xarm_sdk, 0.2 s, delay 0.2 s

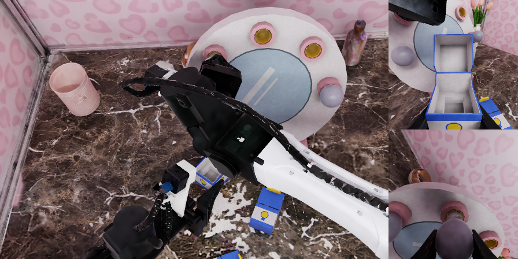R 440 76 264, 93 6 -37, 37 -36 86, 41. L 273 89 164, 80 -58 -16, -58 -81 3, 46. Camera 4 1 856, 47 15 -87, 7 -99 -13
right.set_servo_cartesian([439.9, 75.9, 263.7, 113.6, -20.7, 84.7])
right.set_gripper_position(382)
left.set_servo_cartesian([272.9, 89.2, 163.7, 169.1, -80.4, -24.7])
left.set_gripper_position(426)

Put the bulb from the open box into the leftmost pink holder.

right.set_servo_cartesian([443.9, 76.3, 254.9, 114.4, -21.1, 84.4])
right.set_gripper_position(328)
left.set_servo_cartesian([295.6, 145.7, 144.3, 169.1, -78.0, -14.3])
left.set_gripper_position(410)
